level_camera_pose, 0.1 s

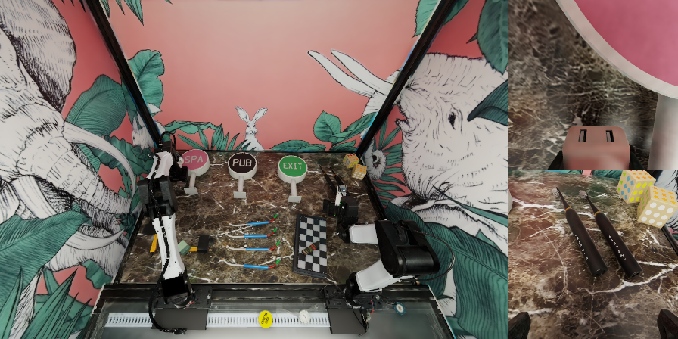R 396 822 494, 22 47 85, 97 -18 -16, 97. L -363 852 621, 0 99 15, 100 -1 8, 41. Camera 892, 1 77 64, 100 -1 0
R599706374522547585597482484097 L409713405500599515600499508041

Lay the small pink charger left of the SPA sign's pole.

L408717406499599516600500507000
